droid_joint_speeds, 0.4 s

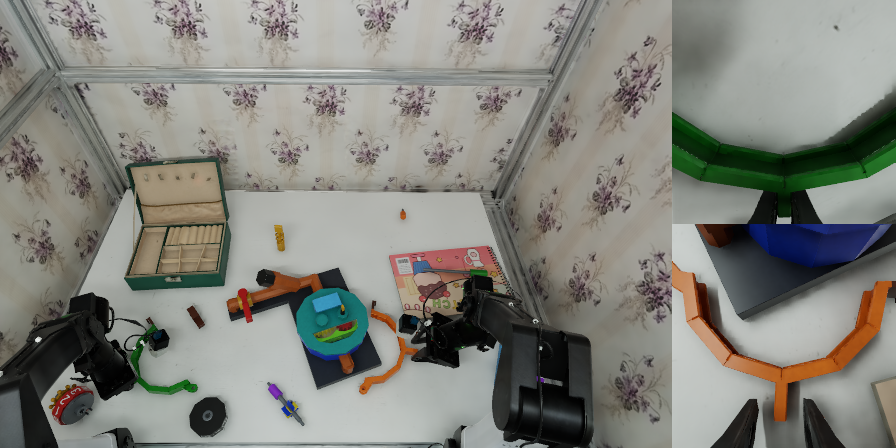R joints -13 91 44 -45 -34 -95, 238 -256 26, 8 56 -83, 99 -13 1, 32. L joints 19 76 36 -50 0 69, 169 363 15, 0 0 -100, -76 -65 0, 9. Camera -113 -62 867, 65 -1 -76, 0 -100 2

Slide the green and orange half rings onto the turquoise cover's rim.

[0.05, 0.04, -0.04, 0.11, 0.00, 0.06, 0.63, 0.00, 0.00, 0.00, 0.00, 0.00, 0.00, 1.00]
